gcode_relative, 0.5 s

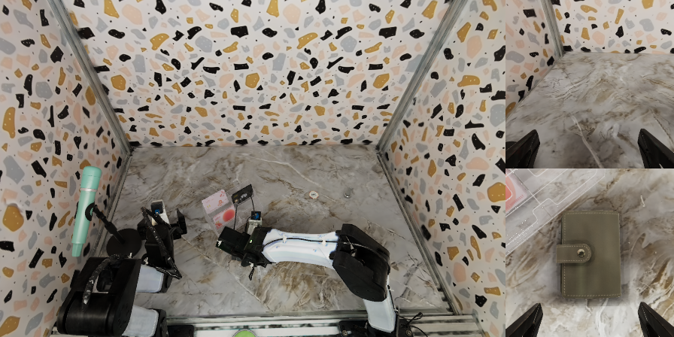R 245 29 56, 49 -6 -87, -9 -100 2, 91. L 338 332 114, 94 25 -25, 24 -97 -6, 92. Camera -129 60 893, 65 -3 -76, -3 -100 2

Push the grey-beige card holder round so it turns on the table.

T1 G91 G1 X17.8 Y-0.9 Z-25.3 A0.0 B0.0 C0.0 S91.8
